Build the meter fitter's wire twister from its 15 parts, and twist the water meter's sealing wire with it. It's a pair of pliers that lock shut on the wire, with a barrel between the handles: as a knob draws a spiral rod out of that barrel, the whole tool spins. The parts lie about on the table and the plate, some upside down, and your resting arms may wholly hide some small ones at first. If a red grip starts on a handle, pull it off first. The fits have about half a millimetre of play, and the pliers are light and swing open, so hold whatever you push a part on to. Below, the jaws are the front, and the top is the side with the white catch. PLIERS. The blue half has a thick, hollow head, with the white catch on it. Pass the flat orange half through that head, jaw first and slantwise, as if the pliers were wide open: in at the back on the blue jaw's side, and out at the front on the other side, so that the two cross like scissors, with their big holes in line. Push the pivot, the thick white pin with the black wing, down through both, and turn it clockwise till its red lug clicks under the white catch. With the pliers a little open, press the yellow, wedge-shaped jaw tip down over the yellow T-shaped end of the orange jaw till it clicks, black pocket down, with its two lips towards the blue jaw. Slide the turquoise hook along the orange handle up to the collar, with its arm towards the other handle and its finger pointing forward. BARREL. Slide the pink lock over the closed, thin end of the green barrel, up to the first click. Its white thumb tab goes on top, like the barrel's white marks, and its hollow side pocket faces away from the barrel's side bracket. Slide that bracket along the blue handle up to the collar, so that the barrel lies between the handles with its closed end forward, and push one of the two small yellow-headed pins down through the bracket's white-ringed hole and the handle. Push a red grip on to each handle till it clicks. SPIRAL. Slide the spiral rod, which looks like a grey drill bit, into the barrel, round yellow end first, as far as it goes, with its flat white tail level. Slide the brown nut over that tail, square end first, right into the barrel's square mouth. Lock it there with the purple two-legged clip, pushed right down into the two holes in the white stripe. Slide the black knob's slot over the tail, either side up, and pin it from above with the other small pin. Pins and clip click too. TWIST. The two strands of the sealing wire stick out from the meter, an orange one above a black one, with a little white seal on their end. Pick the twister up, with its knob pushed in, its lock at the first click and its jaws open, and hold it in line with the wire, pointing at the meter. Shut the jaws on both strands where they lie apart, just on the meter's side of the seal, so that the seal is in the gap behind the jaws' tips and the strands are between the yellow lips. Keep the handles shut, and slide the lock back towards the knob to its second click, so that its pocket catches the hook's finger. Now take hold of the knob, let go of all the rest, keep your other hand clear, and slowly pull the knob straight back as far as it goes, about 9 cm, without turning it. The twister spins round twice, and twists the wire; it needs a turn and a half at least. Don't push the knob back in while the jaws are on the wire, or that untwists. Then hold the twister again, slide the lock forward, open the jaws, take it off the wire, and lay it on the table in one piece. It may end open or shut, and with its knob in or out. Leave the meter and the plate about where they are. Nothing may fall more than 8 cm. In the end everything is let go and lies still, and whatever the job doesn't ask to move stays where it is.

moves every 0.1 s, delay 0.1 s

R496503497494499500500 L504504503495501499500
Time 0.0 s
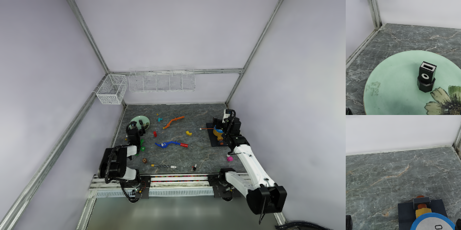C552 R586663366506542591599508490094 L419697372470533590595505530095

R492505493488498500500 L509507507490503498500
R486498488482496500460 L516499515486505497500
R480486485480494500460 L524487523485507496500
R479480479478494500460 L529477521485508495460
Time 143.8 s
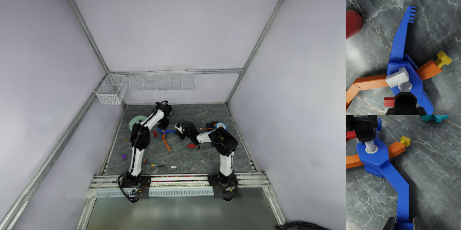C552 R505717371426550544552501586017 L480706372501600500538500592019

L498511500
L498513500
L498514500
L498514500
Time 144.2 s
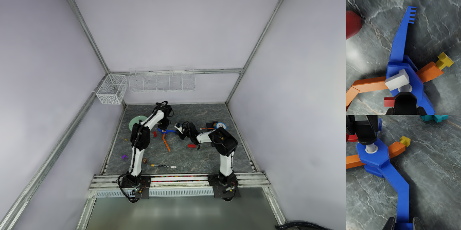C552 R505717371426550544552501586017 L480707372501600500538500592019

L497515499498500502490
L497516498497500503490
L496516498497500503490
L496518497496500503490
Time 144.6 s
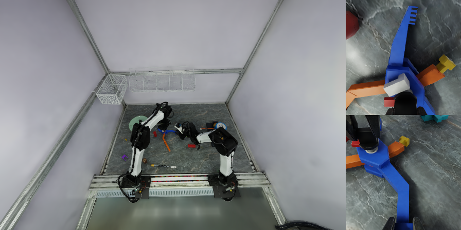C552 R505717371426550544552501586017 L480709372501600500538500592019

L496520496496499503490
L495521496495499503490
L495519496495499503490
L495517496495500503490
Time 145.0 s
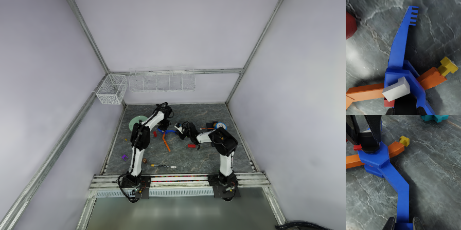C552 R505717371426550544552501586017 L480710372501600500538500592019

L498509498497500502490
L500501500499500500490
hold
L499502500
L500502500
L499502500
L500502500
L499502500
L499502500
L500502500
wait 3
L500502500
L500503500
L500504500
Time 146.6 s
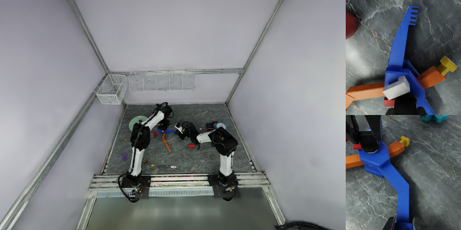C552 R505717371426550544552501586017 L480710372501600500538500592019

L500504500
L500504500
L500503500
L500502500
hold
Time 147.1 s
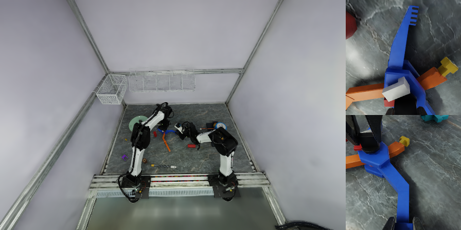C552 R505717371426550544552501586017 L480710372501600499538500592019

L500501500500500500514
L500501500500500500511
L500501500500500500509
hold
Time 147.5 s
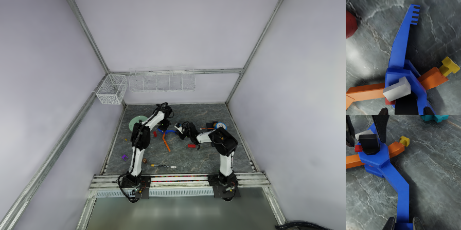C552 R505717371426550544552501586017 L480710372501600499538501592030

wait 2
L499498500
L499496500
L499492499
L498488498
L499483499
L501479500
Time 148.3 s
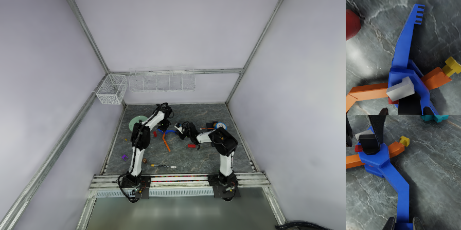C552 R505717371426550544552500586017 L480710371500600498538502592030

L503478501
L503481500
L503487499
L503491499
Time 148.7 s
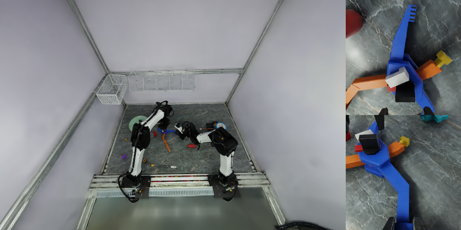C552 R505717371426550544552500586018 L480705372501600499538501592030

L503494498
L503496499
L503497499
L503497499
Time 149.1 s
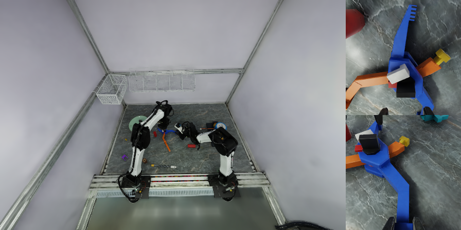C552 R505717371426550544552500586018 L480704372501600499538501592030

L502497500
L501497500
L500498501
hold
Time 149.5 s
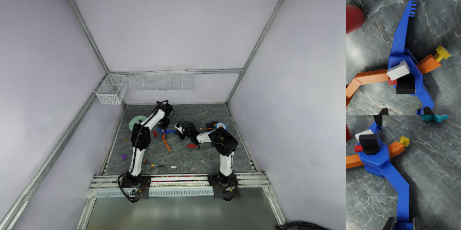C552 R505717371426550544552500586018 L481704372501600499538501592030

hold
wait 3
L500503502501501499514
L500508504502502499514
L501508504502502499508
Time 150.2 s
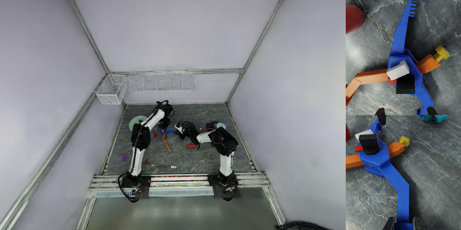C552 R505717371426550544552500586018 L481704372501600500538500592043

L499511502
L498511501
L498513500
L498513500
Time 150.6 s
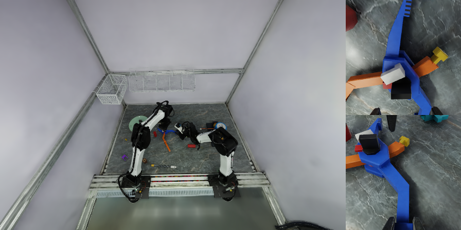C552 R505717371426550544552501586018 L482707372502600500538499592043

L497513499
L496513498499501500500
L497508499
L498505500
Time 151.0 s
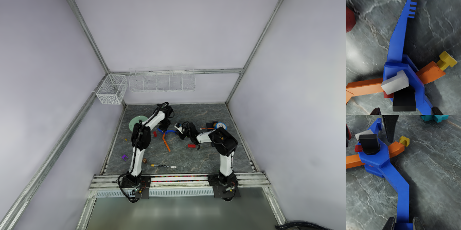C552 R505717371426550544552501586018 L481709372501600500538500592043

L497504500
L497504499
L497504499
L497504499
L498503499
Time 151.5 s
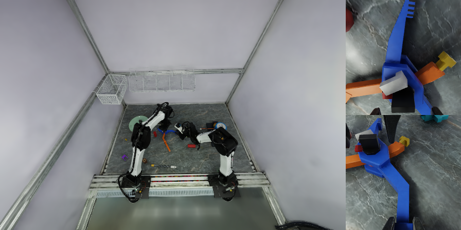C552 R505717371426550544552501586018 L481710372501600500539500592043

L499502499
hold
hold
L500498500
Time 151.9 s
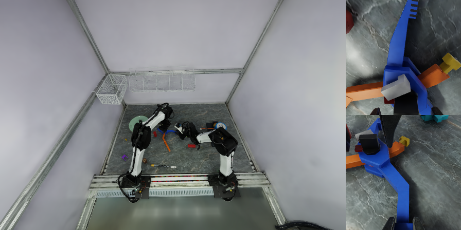C552 R505717371426550544552501586018 L481711372501600499540500592043

L500498500
L500498500
L500498500
L500498500
L500498500
L500498500
L500498500500500500460
L500498500500500500460
L500498500501500500479
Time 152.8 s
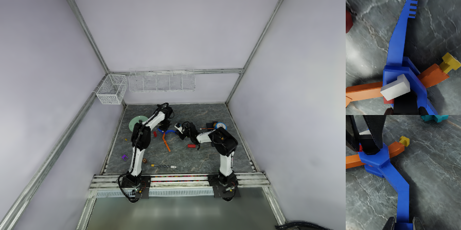C552 R505717371426550544552501586018 L481711372501600499540500592019

L500498500501500500482
L500498500500500500482
L500498500500500500482
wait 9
L498504500499496500490
L496509499498493500490
L495513498497496501490
L494516496496501501490
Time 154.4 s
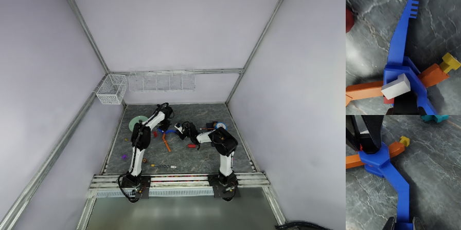C552 R505717371426550544552501586018 L481711372502600499538500592019

L494516496496510502490
L494515495496518502490
L494514495496524502490
L494514495496526502490
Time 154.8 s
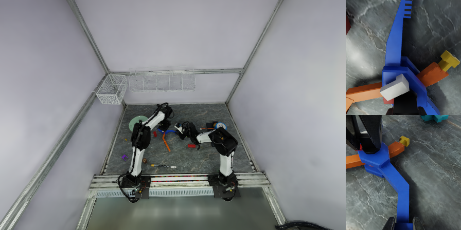C552 R505717371426550544552501586018 L481711372502600499550500587019

L495509497497527501490
L496505499498528500490
L497502500499529500490
L497498501500529500490
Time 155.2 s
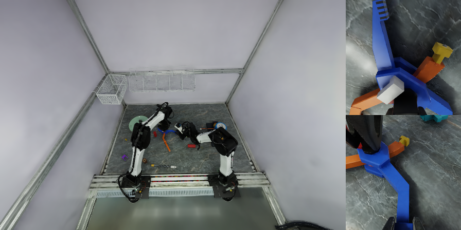C552 R505717371426550544552501585018 L481711371502600498570500571019

L498496502501529500490
L498494503502529500490
L498493503502529499490
L499492504502529499490
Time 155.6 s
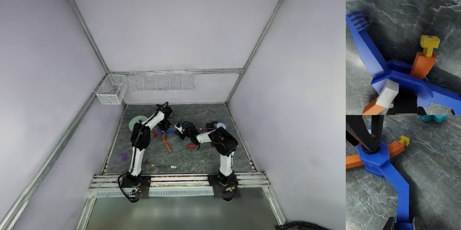C552 R505717371426550544552501585018 L481711371502600497587500549019

L499493504502530499490
L499494504502530500490
L499495504502529500490
L499496504502529500490
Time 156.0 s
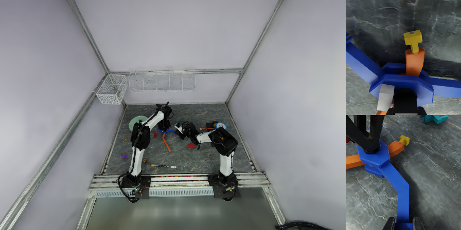C552 R505716371425550544552501586018 L480710371501600496598500520019

L499497504502524500490
L500497505502520500490
L501500503501513500490
L502502501501508500490
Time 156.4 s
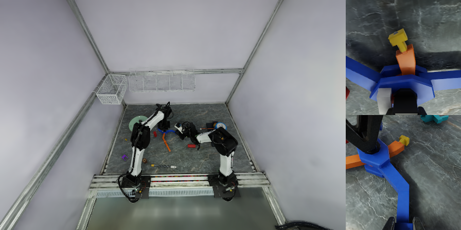C552 R505716371426550544552502585018 L480710371500600496600500505019

L502502501500506500490
L502502501500504500490
L501502501500501500490
L501502501500499500490
L501502501500498500490
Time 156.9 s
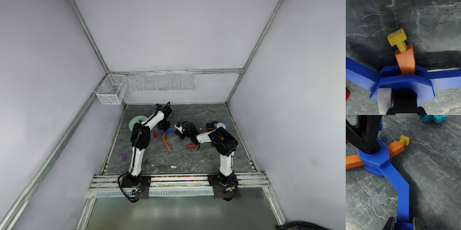C552 R505716371426550545552502585018 L480710371500600496600500505019

L501502501
L501502501
L501502501
L501502501
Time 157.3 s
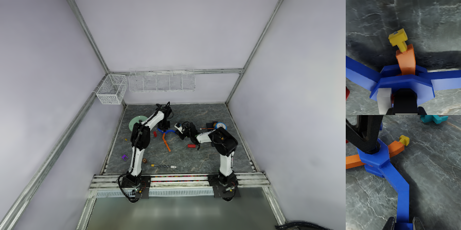C552 R505716371426550545552501586018 L480710371500600496600500507019

L501502501
L501502501
L500502501
L500502501
L500502501
L501502501
L501502501
L501502501
L500502501
R500501500500500500518 L500500501
R500501500500500500518 L499499500
R500500499499500501515
R497491503501501504500 L500499500
